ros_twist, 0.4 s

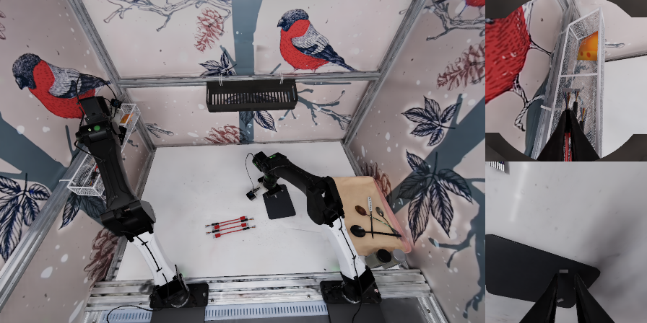R 403 -47 28, 1 1 -100, 86 51 1, 25. L 471 564 376, 61 53 -59, 14 -81 -57, 7. Camera -101 73 891, 64 0 -77, -2 -100 -1

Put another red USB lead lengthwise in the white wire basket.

right_twist: {linear: {x: -0.003, y: 0.001, z: 0.001}, angular: {x: 0.02, y: 0.01, z: -0.05}}
right_gripper: {position: 0.026}
left_twist: {linear: {x: -0.002, y: 0.001, z: 0.000}, angular: {x: 0.00, y: 0.00, z: 0.00}}
left_gripper: {position: 0.020}
